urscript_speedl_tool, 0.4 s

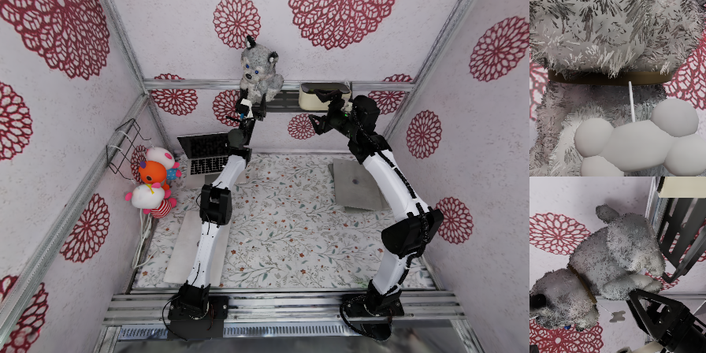R 175 417 662, -60 0 80, 0 100 0, 92. L -29 438 766, 29 -75 59, 95 12 -30, 65. Camera 892, 1 77 64, 100 -1 0

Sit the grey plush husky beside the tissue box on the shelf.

speedl(in_tool([0.000, 0.000, 0.000, 0.00, 0.00, 0.00]), a=5) # right
rq_move(0) # right
speedl(in_tool([-0.010, 0.001, -0.004, -0.01, -0.01, 0.01]), a=5) # left
rq_move(187) # left
